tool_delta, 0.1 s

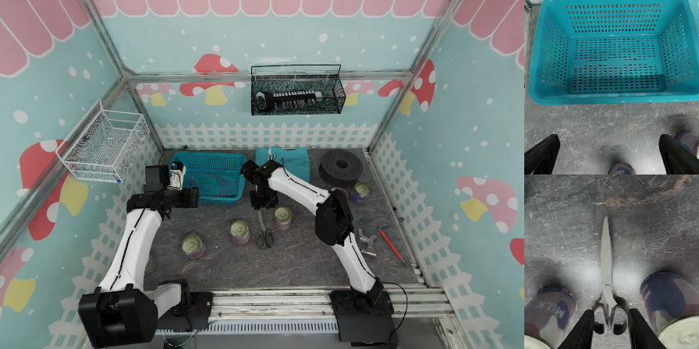R 8 788 447, -4 100 4, 99 4 16, 29. L -275 672 432, 5 79 62, 100 0 -8, 93. Camera 881, 1 79 62, 100 -1 0

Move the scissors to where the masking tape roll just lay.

R490497515498496500502 L500500500500500500501
